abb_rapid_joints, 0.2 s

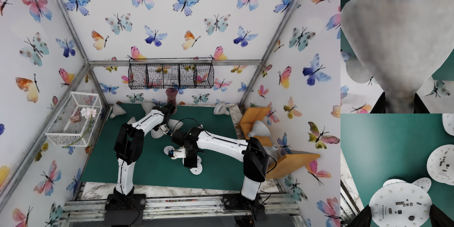R joints 57 107 84 -71 3 -30, 189 -34 108, 1 -6 -100, 100 -7 1, 77. L joints -28 116 95 -57 -34 96, 427 188 136, 44 41 -80, -82 55 -16, 33. Camera -149 81 885, 66 0 -75, 0 -100 1
T_ROB_R: MoveAbsJ [56.9,106.5,84.2,-70.8,3.0,-30.1], vmax, fine, tool0;
T_ROB_R: g_MoveTo 77.1;
T_ROB_L: MoveAbsJ [-28.2,115.7,95.2,-57.2,-33.7,95.7], vmax, fine, tool0;
T_ROB_L: g_MoveTo 33.3;

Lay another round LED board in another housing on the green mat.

T_ROB_R: MoveAbsJ [54.2,100.8,82.0,-73.0,1.6,-31.8], vmax, fine, tool0;
T_ROB_R: g_MoveTo 70.7;
T_ROB_L: MoveAbsJ [-26.8,108.0,92.8,-57.2,-19.0,93.4], vmax, fine, tool0;
T_ROB_L: g_MoveTo 0.0;
